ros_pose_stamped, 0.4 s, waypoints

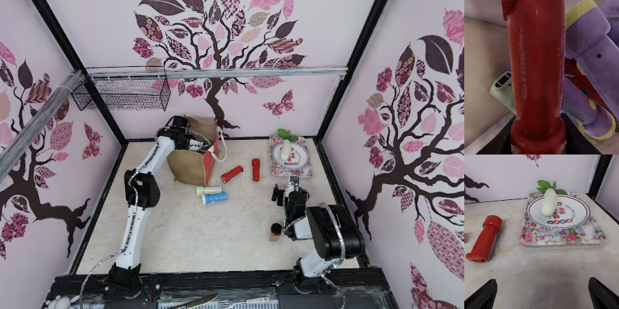R 360 -306 89, 94 -9 -34, -10 -99 -3, 93. L 593 139 110, 47 -21 -86, -84 18 -51, 44. Camera -128 -59 913, 64 0 -77, -2 -100 -1
right_pose: {position: {x: 0.3600, y: -0.3065, z: 0.0888}, orientation: {x: 0.816, y: -0.052, z: 0.576, w: 0.016}}
right_gripper: {position: 0.0934}
left_pose: {position: {x: 0.5928, y: 0.1393, z: 0.1101}, orientation: {x: -0.595, y: 0.758, z: -0.236, w: 0.126}}
left_gripper: {position: 0.0443}

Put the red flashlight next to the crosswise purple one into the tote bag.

right_pose: {position: {x: 0.3600, y: -0.3066, z: 0.0888}, orientation: {x: 0.816, y: -0.053, z: 0.576, w: 0.017}}
left_pose: {position: {x: 0.5942, y: 0.1393, z: 0.1018}, orientation: {x: -0.592, y: 0.760, z: -0.240, w: 0.117}}
left_gripper: {position: 0.0691}
